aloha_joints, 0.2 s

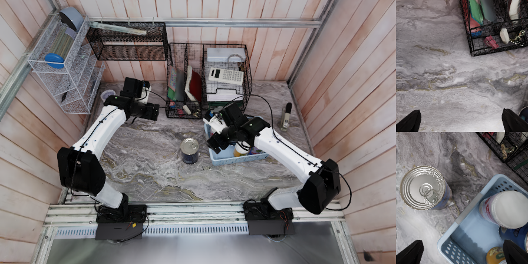R joints 37 76 65 -46 -6 -10, 258 -88 180, 36 40 -84, 75 -66 0, 86. L joints -14 89 79 -47 0 0, 388 204 197, 54 -14 -83, -25 -97 0, 86. Camera -189 0 948, 53 -2 -85, -2 -100 1
[-0.247, 1.552, 1.384, -0.813, 0.007, -0.007, 0.99, 0.646, 1.327, 1.129, -0.803, -0.098, -0.181, 0.99]

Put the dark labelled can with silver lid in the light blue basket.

[-0.247, 1.552, 1.384, -0.813, 0.005, -0.007, 1.00, 0.743, 1.415, 1.172, -0.735, -0.144, -0.235, 1.00]
